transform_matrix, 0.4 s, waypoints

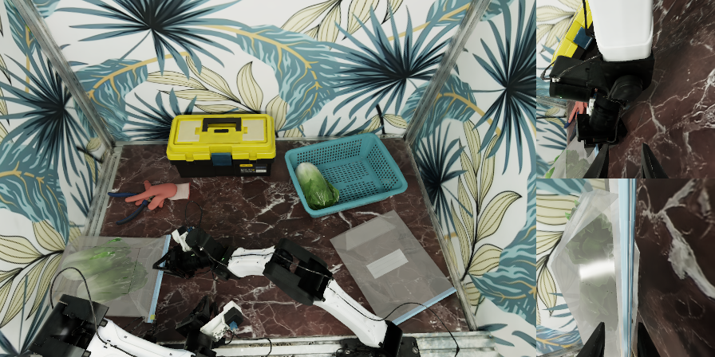R 238 305 43, -7 94 -32, -3 -32 -95, 27. L 106 136 147, 91 -11 -40, -38 -60 -70, 27. Camera -97 2 996, 56 -2 -83, -3 -100 1
right matrix: 0.998 -0.026 -0.065 0.238 0.053 -0.325 0.944 0.305 -0.046 -0.945 -0.323 0.043; gripper: 0.027
left matrix: 0.166 -0.380 0.910 0.106 -0.793 -0.600 -0.107 0.136 0.587 -0.703 -0.401 0.147; gripper: 0.027

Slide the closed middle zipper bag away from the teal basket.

right matrix: 0.998 -0.021 -0.061 0.240 0.051 -0.324 0.945 0.293 -0.040 -0.946 -0.322 0.050; gripper: 0.029
left matrix: 0.166 -0.380 0.910 0.106 -0.793 -0.600 -0.106 0.136 0.586 -0.704 -0.401 0.147; gripper: 0.028
